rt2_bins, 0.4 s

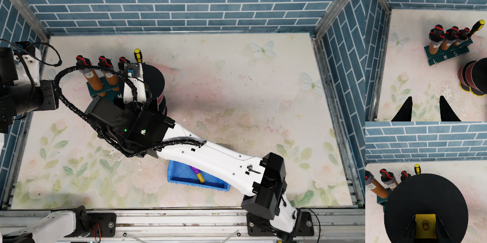R 330 103 268, 87 3 -49, 2 -100 -2, 22. L 315 325 294, 59 3 -81, 5 -100 0, 38. Camera 10 -12 845, 37 1 -93, 0 -100 -1

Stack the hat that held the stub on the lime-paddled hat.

0 128 132 126 128 128 128 225 123 133 130 127 127 129 153
